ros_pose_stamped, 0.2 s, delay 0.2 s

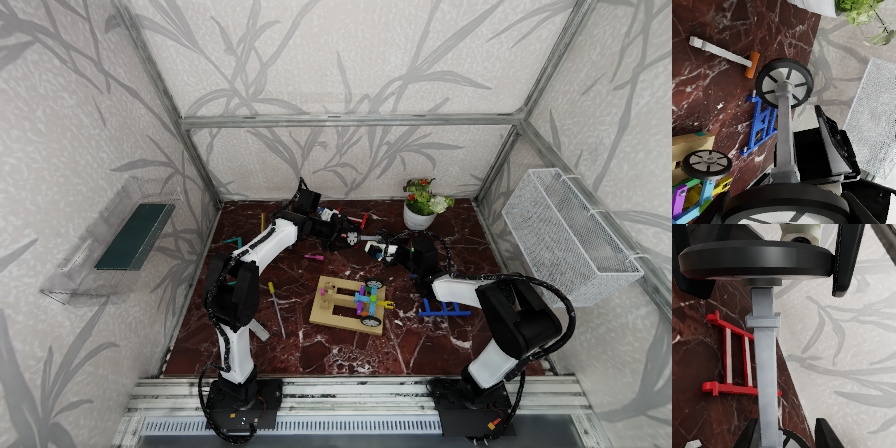R 415 -81 167, 77 61 -20, 48 -34 81, 32. L 396 2 198, 7 -87 -48, 23 -46 86, 63. Camera -119 46 888, 64 1 -77, 0 -100 -1
right_pose: {position: {x: 0.4150, y: -0.0814, z: 0.1670}, orientation: {x: 0.528, y: 0.567, z: 0.625, w: 0.097}}
right_gripper: {position: 0.0317}
left_pose: {position: {x: 0.3963, y: 0.0017, z: 0.1978}, orientation: {x: 0.853, y: 0.117, z: -0.030, w: 0.508}}
left_gripper: {position: 0.0633}

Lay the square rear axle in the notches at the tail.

right_pose: {position: {x: 0.4227, y: -0.0736, z: 0.1561}, orientation: {x: 0.530, y: 0.576, z: 0.615, w: 0.093}}
right_gripper: {position: 0.0252}
left_pose: {position: {x: 0.3969, y: 0.0018, z: 0.1983}, orientation: {x: 0.853, y: 0.117, z: -0.029, w: 0.508}}
left_gripper: {position: 0.0527}
